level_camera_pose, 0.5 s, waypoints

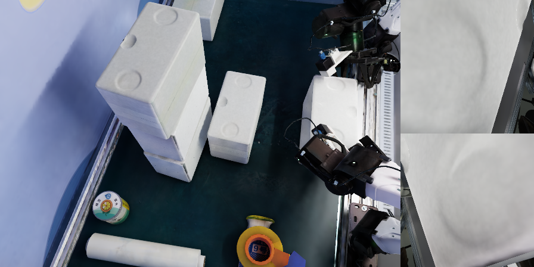R 368 761 510, 14 67 -73, -40 72 57, 97. L 321 761 288, 51 66 56, 64 -72 27, 96. Camera 896, -9 90 43, 100 10 0
R592690377514567427460572557097 L580690322551566556564428527096

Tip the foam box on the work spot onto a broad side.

R591690373516565426457572554096 L581690325552565555565428523096
